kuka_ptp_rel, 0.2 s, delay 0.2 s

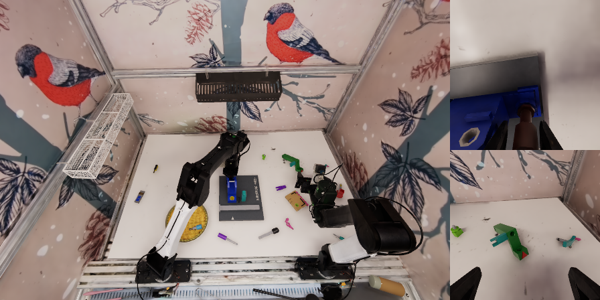R joints 0 87 13 58 7 2, 362 -327 106, 95 -13 -29, -14 -99 0, 89. L joints -34 143 134 -81 -1 -114, 401 38 64, 0 2 -100, 99 -16 -1, 32. Camera -119 63 883, 64 0 -77, -2 -100 -1

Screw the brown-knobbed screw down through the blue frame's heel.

L: PTP_REL {A1 0.02, A2 -0.02, A3 0.23, A4 -0.13, A5 0.00, A6 0.03}
L: GRIP(31.4)
